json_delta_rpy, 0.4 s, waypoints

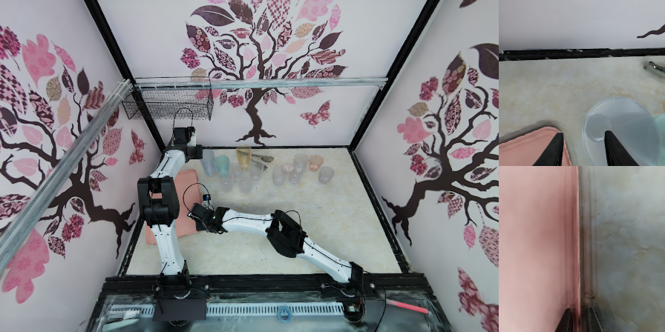R 271 262 16, 43 39 -82, 26 -92 -30, 13. L 568 313 168, 70 -8 -71, -6 -100 5, 36. Camera -138 47 896, 64 0 -77, -1 -100 -1

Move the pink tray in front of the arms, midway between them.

{"right": {"position": {"x": 0.8, "y": -0.5, "z": -0.6}, "rotation": {"roll": -0.2, "pitch": 0.2, "yaw": 0.0}, "grip": 0.00}, "left": {"rotation": {"roll": 0.0, "pitch": 0.0, "yaw": 0.1}}}
